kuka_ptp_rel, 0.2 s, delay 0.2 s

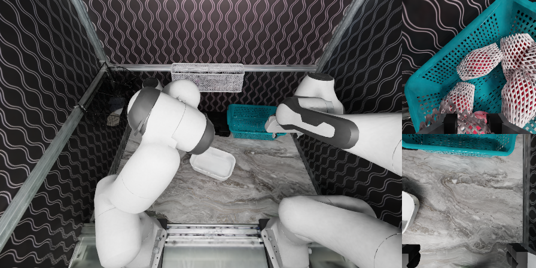R joints 0 -37 0 -158 -1 120 46, 329 -310 319, -2 -1 -100, -2 -100 1, 78. L joints -66 39 63 -124 -64 154 126, 614 300 206, 39 8 -92, -57 -76 -31, 26. Camera -124 61 886, 63 0 -78, 0 -100 0

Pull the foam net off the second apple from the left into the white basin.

L: PTP_REL {A1 -6.55, A2 -0.68, A3 4.71, A4 -2.32, A5 4.06, A6 -2.20, A7 -5.99}
L: GRIP(20.2)
